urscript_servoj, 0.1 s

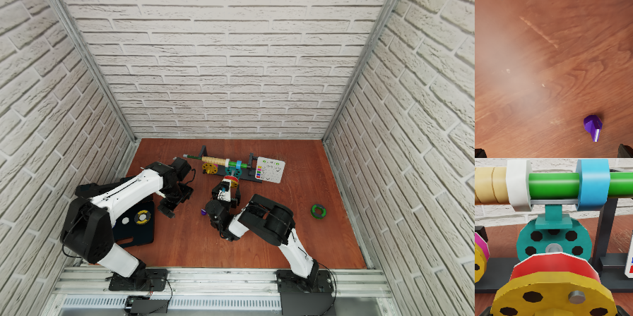R joints 60 123 51 60 71 12, 352 -21 107, 98 -20 -8, -20 -98 -1, 76. L joints -25 92 68 -65 1 -85, 252 181 110, 0 -1 -100, 86 -50 1, 90. Camera -112 -58 881, 63 0 -78, 1 -100 0
servoj([1.0398, 2.1457, 0.8881, 1.0488, 1.2320, 0.2091]) # right
rq_move(47) # right
servoj([-0.4376, 1.6072, 1.1891, -1.1407, 0.0090, -1.4893]) # left
rq_move(9) # left

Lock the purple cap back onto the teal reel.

servoj([1.0205, 2.1674, 0.9002, 1.0706, 1.2101, 0.1924]) # right
rq_move(66) # right
rq_move(8) # left
